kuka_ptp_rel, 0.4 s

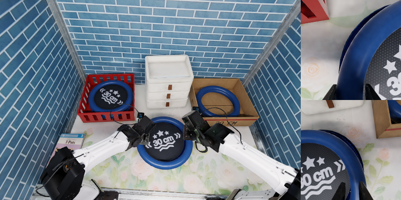R joints 42 82 66 -46 21 36, 296 -118 183, 56 4 -83, 1 -100 -5, 17. L joints -39 84 55 -37 -16 -34, 284 125 114, 47 -5 -88, -6 -100 2, 36. Camera -76 72 885, 62 1 -79, 5 -100 3

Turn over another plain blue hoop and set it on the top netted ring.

R: PTP_REL {A1 -0.17, A2 -0.09, A3 -0.10, A4 0.23, A5 -0.24, A6 -0.51}
R: GRIP(16.2)
L: PTP_REL {A1 -0.09, A2 0.18, A3 0.24, A4 -0.26, A5 -0.19, A6 0.06}
L: GRIP(31.3)
